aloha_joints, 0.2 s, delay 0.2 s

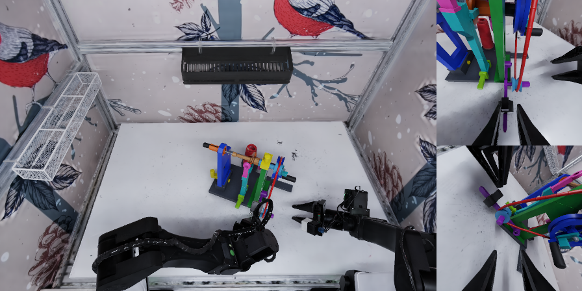R joints -10 77 20 0 -64 -105, 246 -192 88, 38 85 -36, 70 -1 72, 37. L joints -74 95 47 3 -42 -37, 209 -45 103, 78 -32 -53, -37 -93 2, 25. Camera -126 71 876, 65 0 -76, -1 -100 0
[-1.300, 1.662, 0.815, 0.048, -0.729, -0.640, 0.27, -0.176, 1.347, 0.352, 0.003, -1.123, -1.828, 0.40]

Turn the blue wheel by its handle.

[-1.141, 1.465, 0.839, -0.119, -0.561, -0.456, 0.26, -0.355, 1.475, 0.516, 0.194, -1.246, -1.566, 0.41]
